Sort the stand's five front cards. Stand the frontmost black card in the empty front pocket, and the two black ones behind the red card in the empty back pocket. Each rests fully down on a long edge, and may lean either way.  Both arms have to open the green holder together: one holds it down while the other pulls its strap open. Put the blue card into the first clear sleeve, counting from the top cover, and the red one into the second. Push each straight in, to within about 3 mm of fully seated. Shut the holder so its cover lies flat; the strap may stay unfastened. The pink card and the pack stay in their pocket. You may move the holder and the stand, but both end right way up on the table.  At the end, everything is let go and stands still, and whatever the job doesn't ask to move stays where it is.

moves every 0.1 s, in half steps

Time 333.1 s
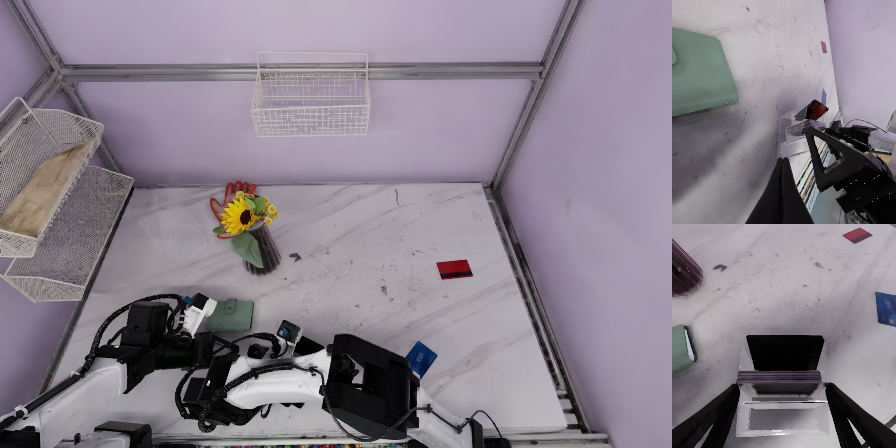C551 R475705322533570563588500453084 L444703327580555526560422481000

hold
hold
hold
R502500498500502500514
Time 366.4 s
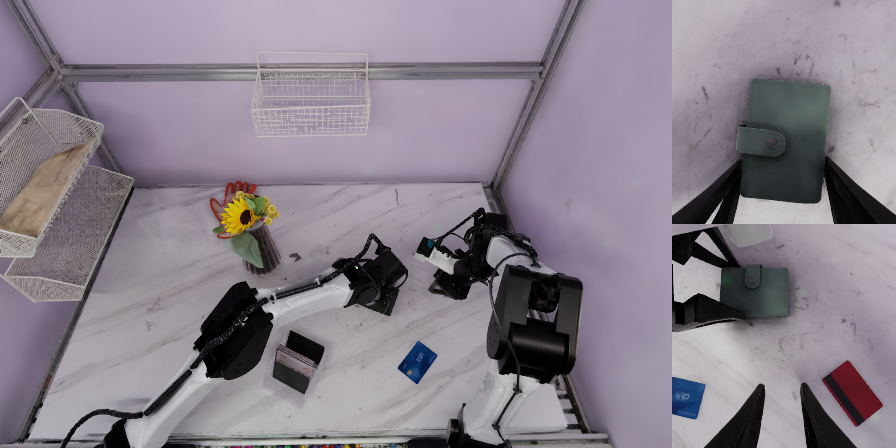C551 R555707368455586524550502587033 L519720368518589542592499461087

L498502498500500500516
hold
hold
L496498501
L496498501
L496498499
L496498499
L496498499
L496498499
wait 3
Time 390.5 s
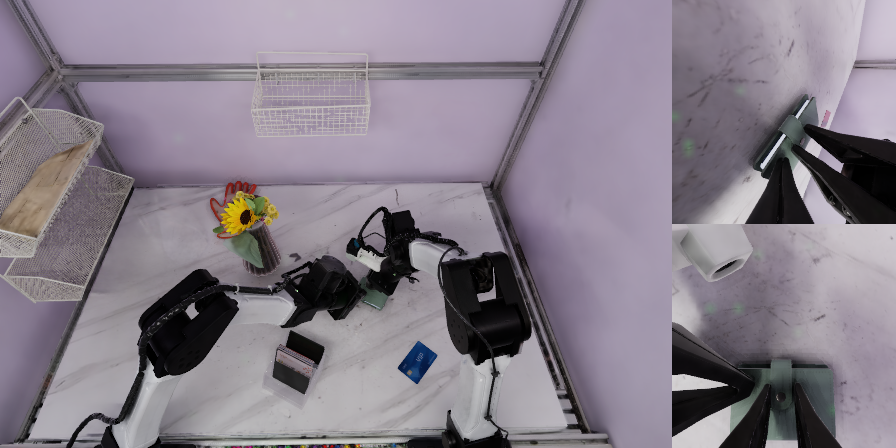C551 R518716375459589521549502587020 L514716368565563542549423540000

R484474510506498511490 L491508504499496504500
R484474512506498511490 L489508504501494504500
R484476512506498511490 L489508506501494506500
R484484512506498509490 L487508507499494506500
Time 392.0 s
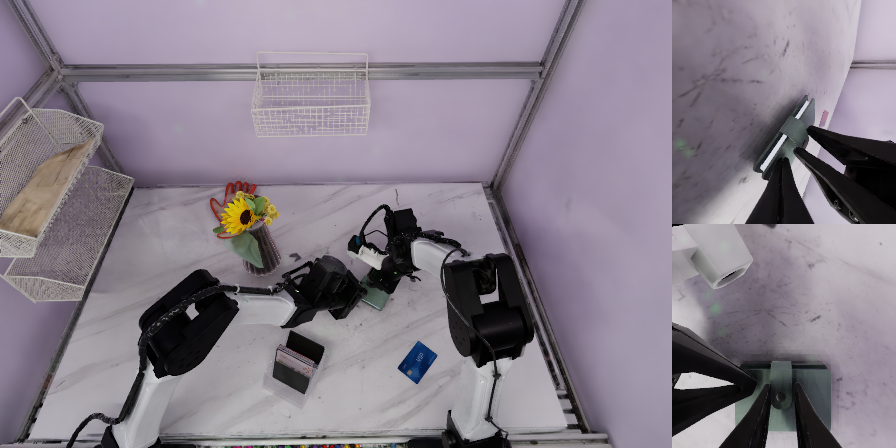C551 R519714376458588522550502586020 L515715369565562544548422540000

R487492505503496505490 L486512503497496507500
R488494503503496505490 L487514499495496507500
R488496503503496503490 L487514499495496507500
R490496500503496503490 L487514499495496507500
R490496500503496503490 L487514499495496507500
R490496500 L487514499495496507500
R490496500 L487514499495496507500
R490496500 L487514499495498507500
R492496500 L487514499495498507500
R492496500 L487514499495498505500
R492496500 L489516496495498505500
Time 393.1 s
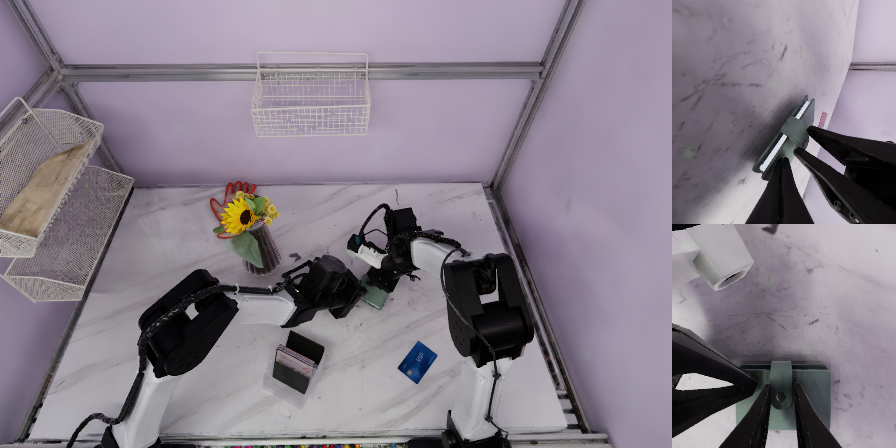C551 R518714376458588523550502587020 L514715369565562544548421539000

R494496499 L489516496495498507500
R493498497 L489516496495498507500
R493498497 L489516496495498505500
R495498497 L489516496495498505500
R495498497 L489516496495498505500
R495498497 L489516496495498505500
R495498497 L491520496495498505500
R495498497 L491524498495498505500
R495496497 L492528500495498505500
R493494497 L492532500495498505500
R493494497 L492532500495498505500
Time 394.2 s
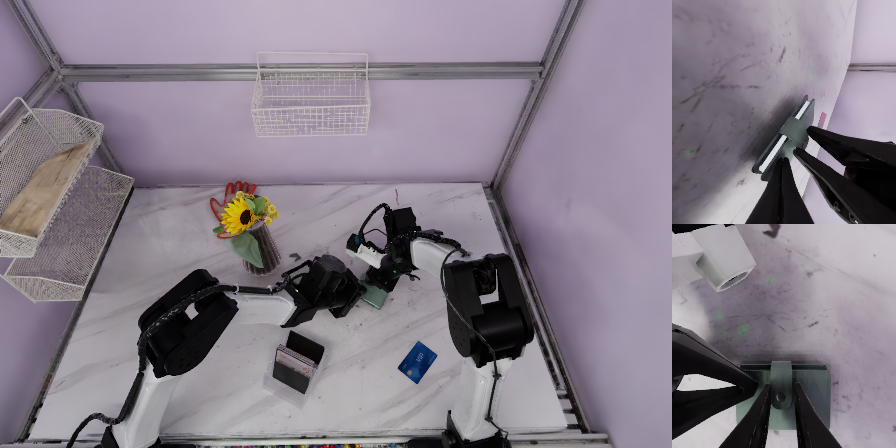C551 R518713376457587523549501587020 L514715369565561545547421539000

R494492499 L492532500493498508500
R494492499 L491534498493498508500
R492490500 L491534498493498508500
R494492499 L491534496493498508500
R493492497 L491534496493500508500
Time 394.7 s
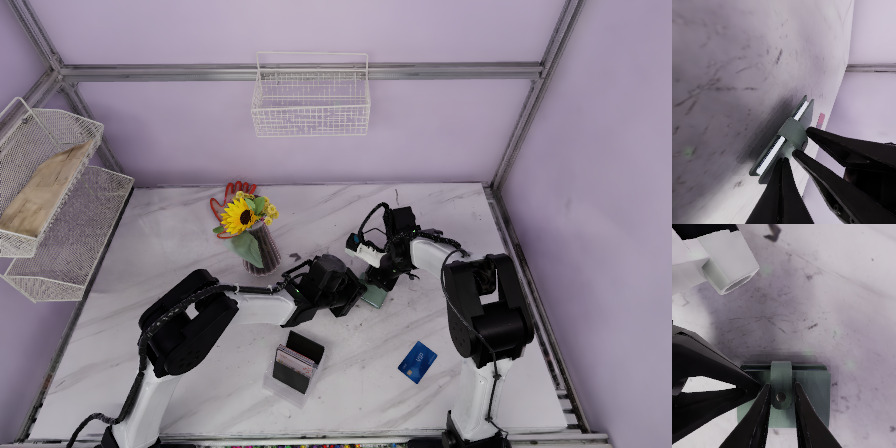C551 R517713377457587524549500587020 L515714370565561546547420539000

R495494497 L490536494491500508500
R495494497 L490536494491500508500
R495494497 L490536494491500508500
R495494497 L490536494491500508500
R495494497 L490538494491500508500
R497496497 L490538494491500508500
R497498497 L488540492491500508500
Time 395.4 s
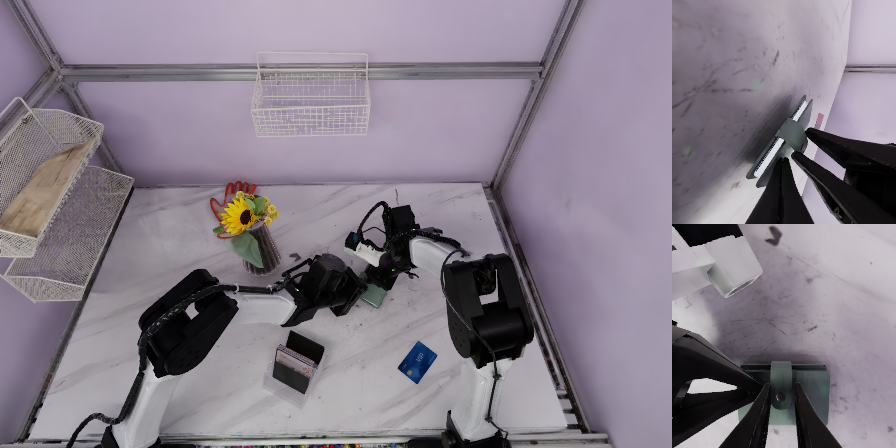C551 R517712377457587523548501588020 L515714370565560546546420538000

L488540492491500508500
R499500496 L488540490491500508500
R501502496 L488542490490500508500
R501504496 L488542490490500510500
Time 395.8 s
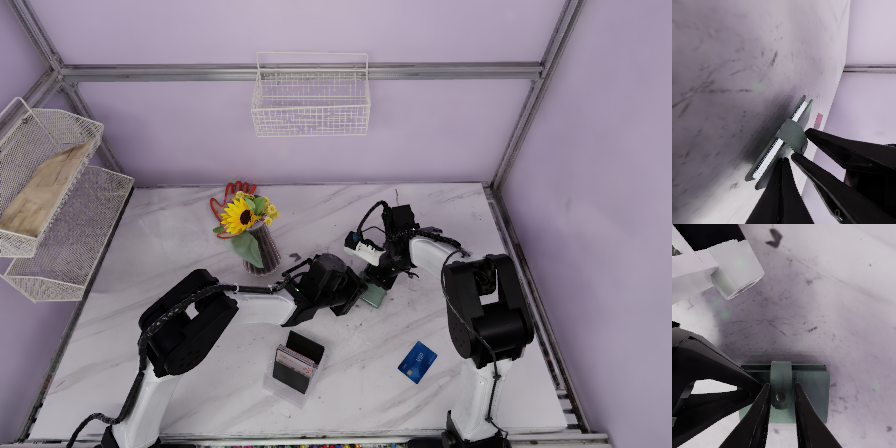C551 R516711377457587523548501587021 L515713371566560546546420538000

R501504496 L488542490490500510500
R501504496 L488542490490500510500
R501504496 L488542490490500510500
R500500500500500500490 L500500500500500500500
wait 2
L498504498
R502504500 L498504498
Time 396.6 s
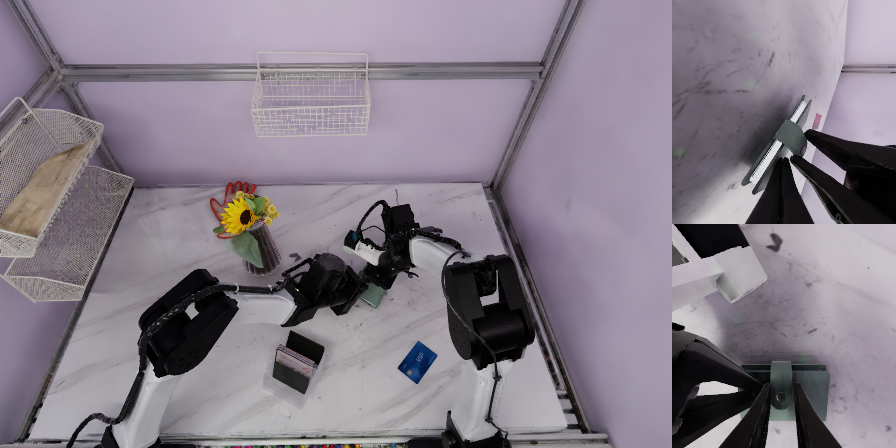C551 R516711377456587524549501587021 L515713371566559547545419538000

R504506501 L498506498
R504506501 L498506498
R504506501 L498506498
R502510502 L494508491
R502514502 L490510484
R500514502 L490510484
R500518502 L486514485493500506500
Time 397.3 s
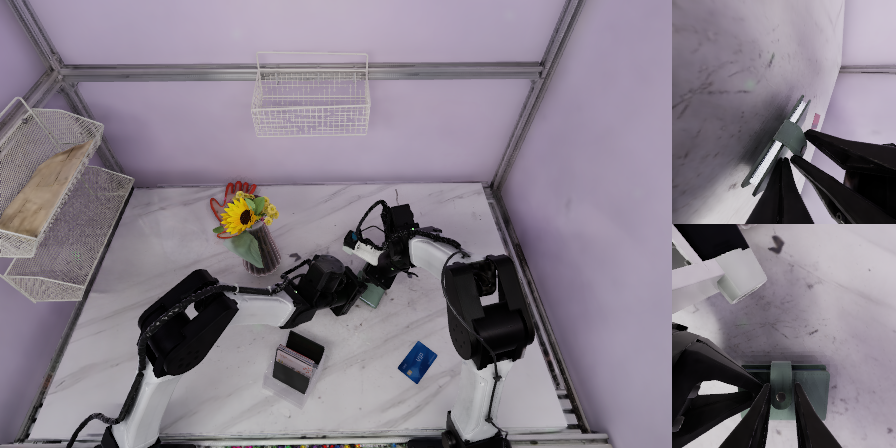C551 R515710377455586523548501588021 L515713371566557548544418537000

R501522504 L485520487490502510500
R503522505 L485520487488502511500
R501526506 L481524488486502511500
R501530506 L477528489483502514500
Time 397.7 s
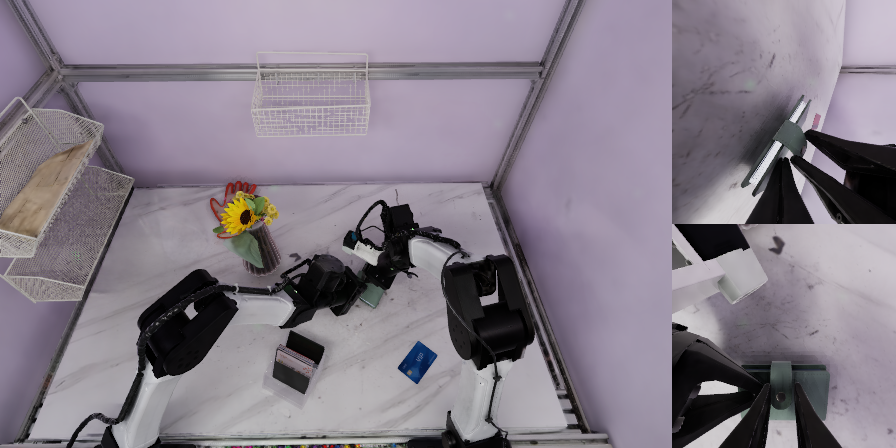C551 R515710377455586523548501588021 L515713371566558548545419537000

R501530506 L477530489483502514500
R501530506 L479530488485502514500
R503530505 L479530486486502513500
R503530505 L479530488488500511500
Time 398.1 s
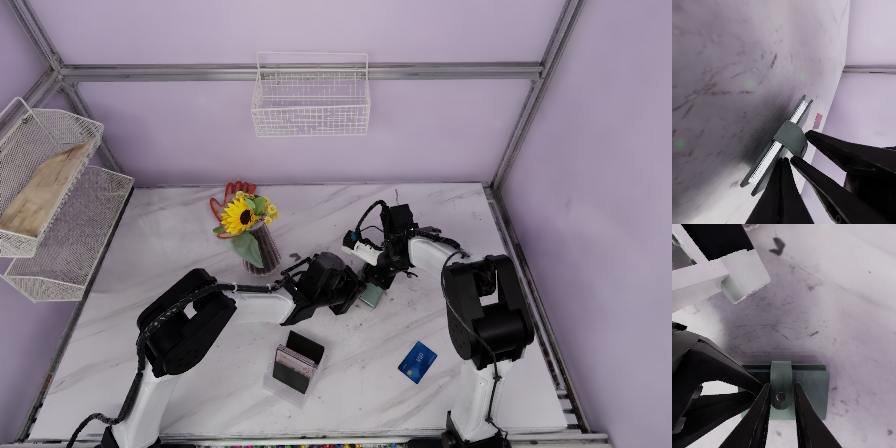C551 R515710377455586524548501588021 L514713371566560546546420539000

R503530505 L479530486488500511500
R503530505 L479530488488500511500
R503530505 L479528488488500511500
R507526505 L483526485490502510500
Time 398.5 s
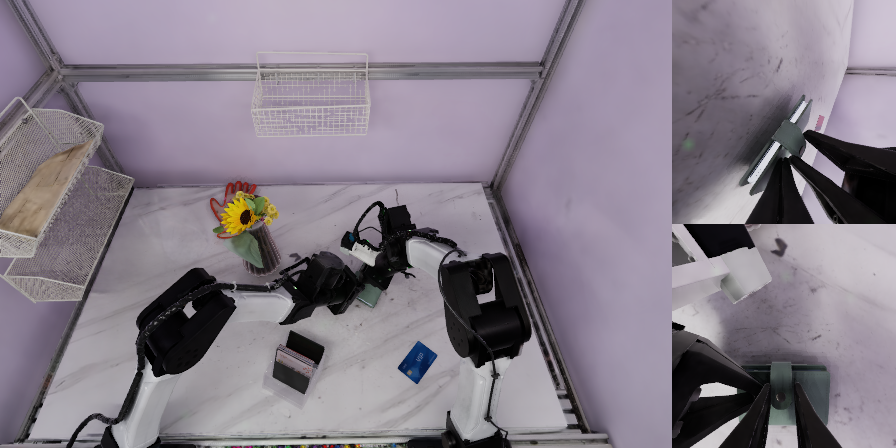C551 R513712377454586523547501588021 L513714371564561546547421540000

R513520501499504496490 L486524485490502508500
R517514502499504494490 L490520484491502508500
R516512501499504494490 L492518483491504506500
R517510502498504492490 L495516485493504506500
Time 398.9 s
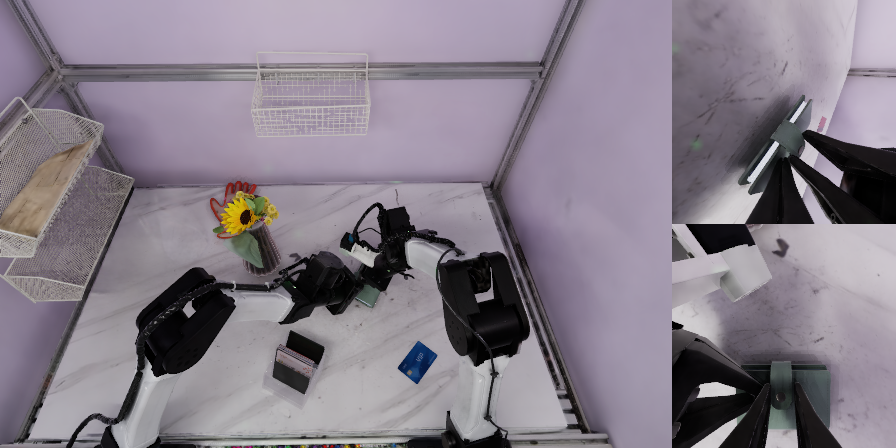C551 R513713377453585523546502589021 L512715371563562546547422541000

R517510502498504492490 L495516485493504506500
R517510502498504492490 L495516485493504506500
R517508502498504492490 L495516485493504506500
R517508502500504492490 L497514484493504506500
R517506502501504494490 L497514484493504506500
R515506501501504494490 L497514484493504506500
R513506501501504494490 L497514484495504505500
R512506499501502494490 L497514484495504505500
R512506499501502494490 L497514486495504505500
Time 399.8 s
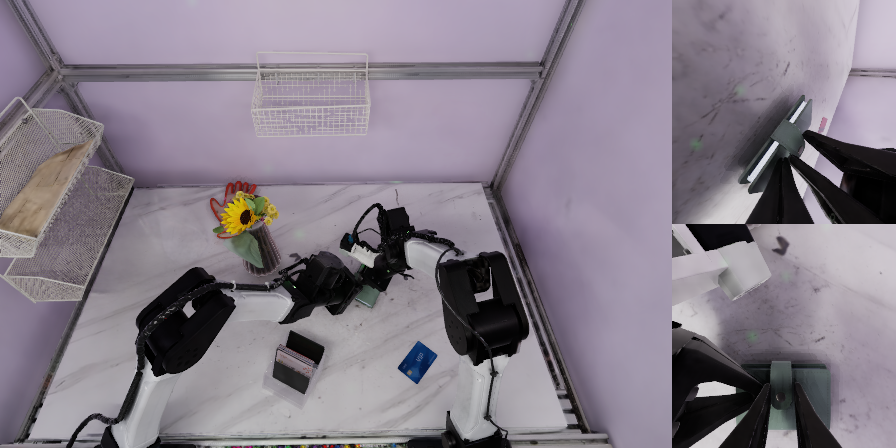C551 R513713377453585523547502588021 L512715371563563545548422541000

R510506500501502494490 L497514484495504503500
R510504500 L497514486495504503500
R509504502 L497512486495504503500
R509502502 L497512486495504503500
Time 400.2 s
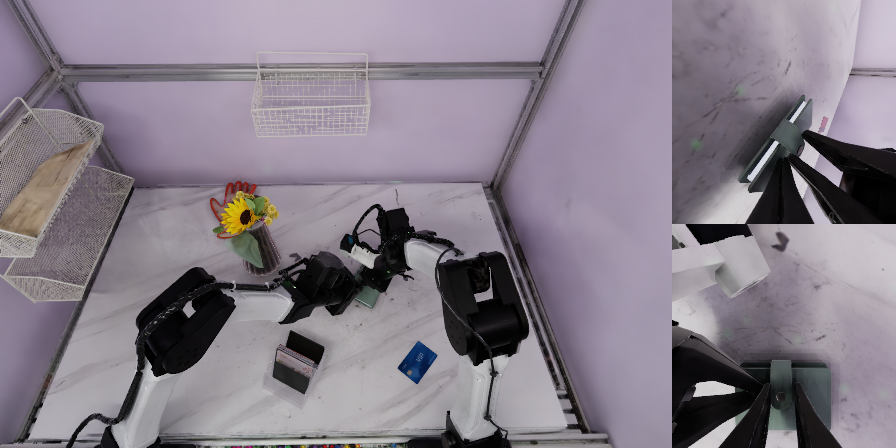C551 R513714377454586522547502588021 L512715371563563545548423541000

R507500503 L497512488495502503500
R507500503 L497512488495502503500
R507500503 L496510489495502503500
R507500503 L497510488495502503500
R505500503 L497510488495502503500
R505500503 L496510489495502503500
R505500503 L496510489495502503500
R505500503 L496510489495502503500
R503498503 L496510491
R503498503 L496510491
R503498503 L496510491
R503498503 L496510491
R503498503 L496510491
R501498504 L496510491
R501498504 L496510493
R501498504 L494510493
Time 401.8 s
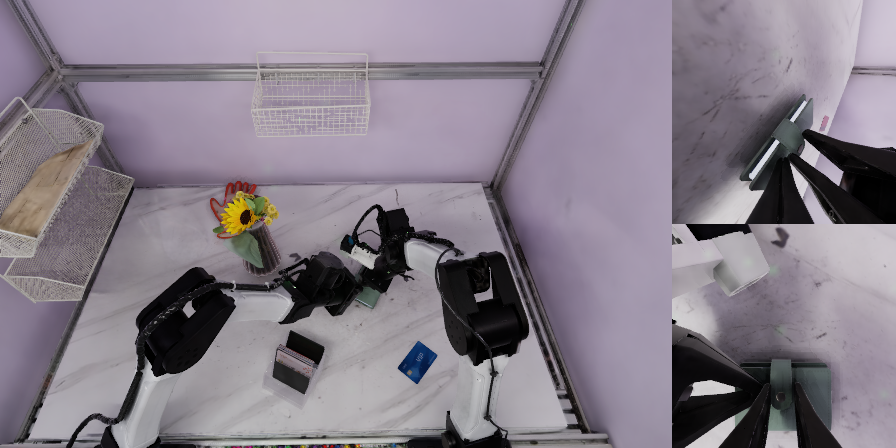C551 R513714376455586522547502588021 L512715371564563544548423541000

R501498504500500500514 L496510493
R501498504500500500513 L496510493
R500498502500500502510 L499504494
R489496496
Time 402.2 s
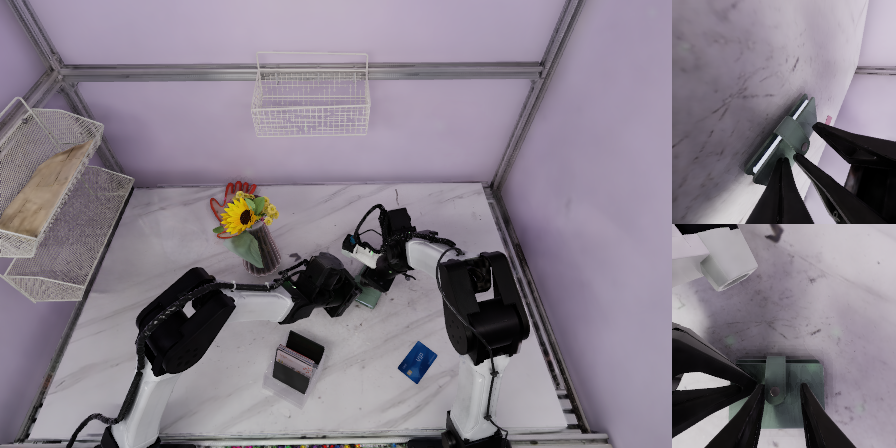C551 R515714377457587524548500588033 L512716370563565543549424542000

R489496496
R489496496
R491496496
R491498498
R491498498
R491498498
R491498498
R493498495
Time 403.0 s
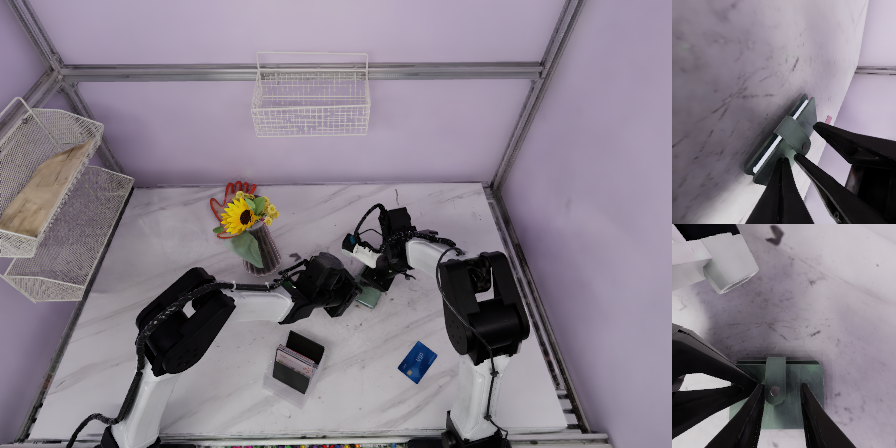C551 R515714378456587524548500588033 L512716370563565543549424542000

R495500495
R495500495
R495500495
R497502495
R497502497
R499502496
R499502496
R499502496
R499502496
R501502496
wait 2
R499502496
R499502496 L496500493
L493500487
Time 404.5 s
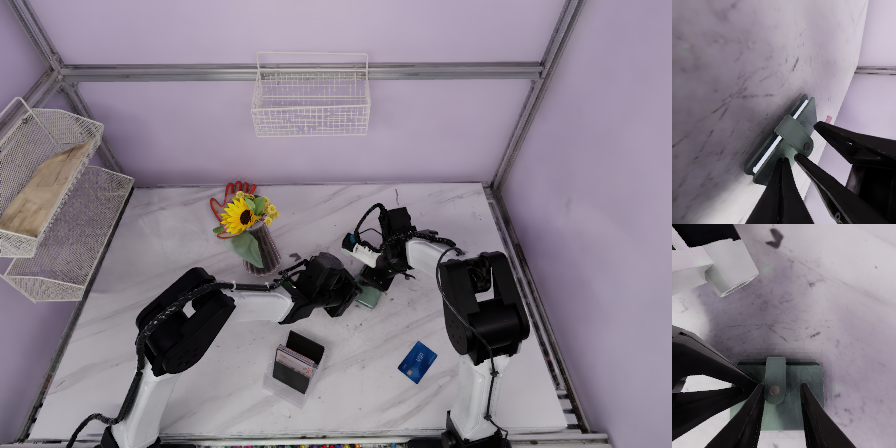C551 R515714378456586524548500588033 L512716370563565543549424542000

R506502489 L489502480500498502500
R510502479 L486506474498494502500
R515504476498502498500 L487508478498494502500
R519506475 L492510483498494502500
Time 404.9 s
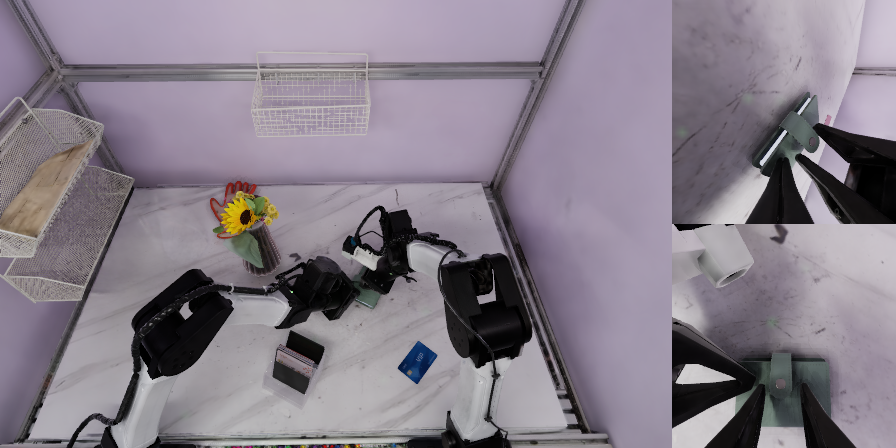C551 R515714375456587523548501588033 L510716368563564545548423541000

R521506483 L495512487
R520506489 L495512487497496503500
R519506492498502500500 L495514487495498503500
R518504490 L495516487495498503500
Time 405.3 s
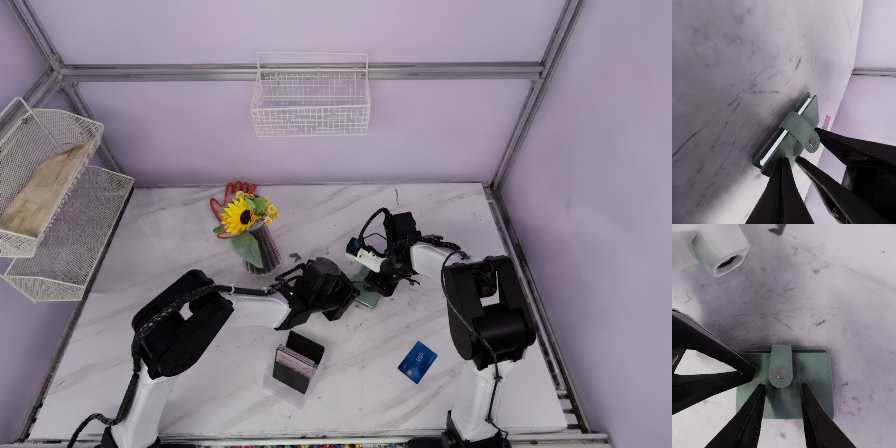C551 R517714374456587523549502587033 L510716368563563546548423541000

R519506486 L495516487495498503500
R521508485 L495518487495498503500
R516506488 L495518487495498503500
R510502492 L495518487495498503500
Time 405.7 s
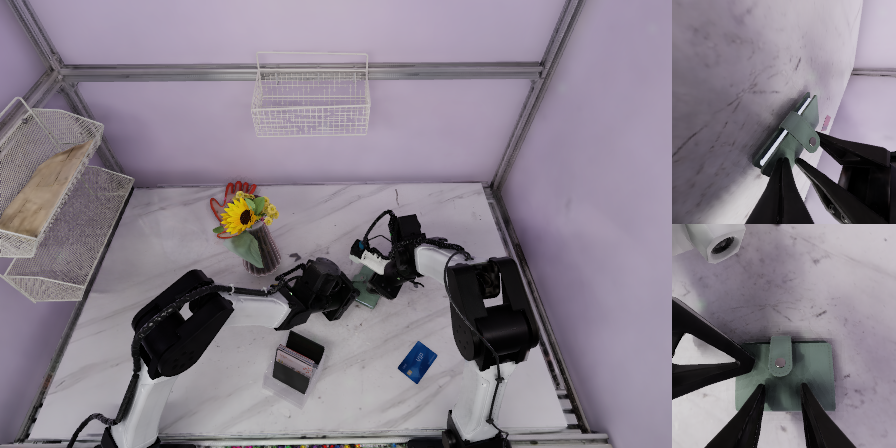C551 R519715373456587523550503587033 L510716368563563546548422541000

R505502495 L495518487495498503500
R505500495 L495518487495498503500
R505502495 L495518487495498503500
R505502493 L495518487495498503500
R505502495 L495518487495498503500
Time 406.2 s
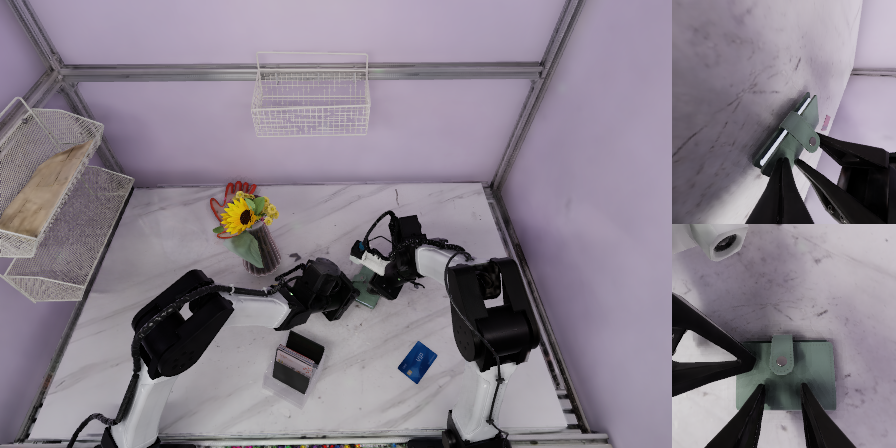C551 R519715373456587523549503587033 L510716368563563546548422541000

R505500497 L495518487495498503500
L495518487495498503500
L495518487495498503500
L495518487493498504500
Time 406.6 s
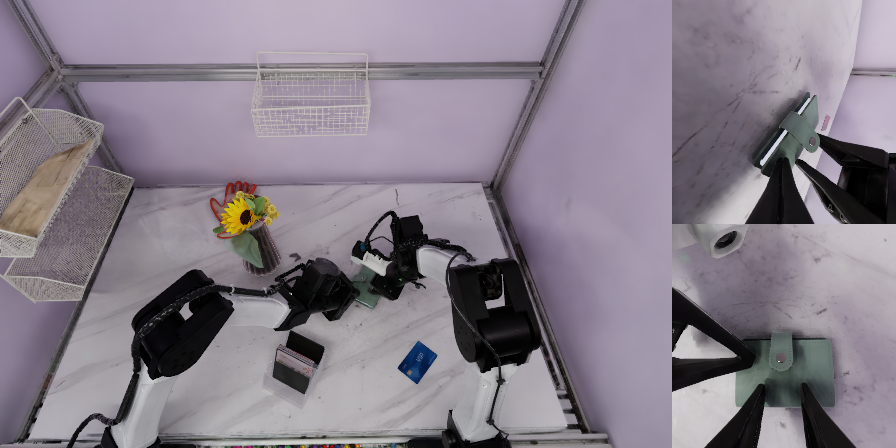C551 R520715373456587523549502587033 L510716368563563546548422541000

L495518487493498504500
L495518487493498504500
R500500498498502498477 L495518487493498504500
R500502498498502498477 L497518486493498504500
R500500498498502498488 L495518487493498504500
